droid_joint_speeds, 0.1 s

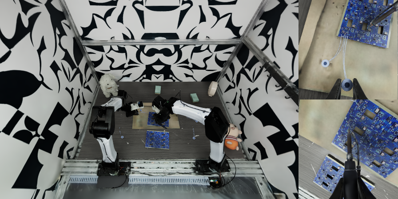R joints 47 113 90 -54 -8 23, 277 21 91, 4 25 -97, 42 -88 -21, 23. L joints -4 110 71 -38 35 75, 372 176 59, 10 -58 -81, -99 -12 -4, 17. Camera -131 93 900, 60 -2 -80, -3 -100 0

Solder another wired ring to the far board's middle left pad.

[0.00, 0.00, 0.00, 0.00, 0.00, 0.00, 1.00, -0.01, 0.20, 0.17, -0.12, 0.02, 0.24, 0.86]
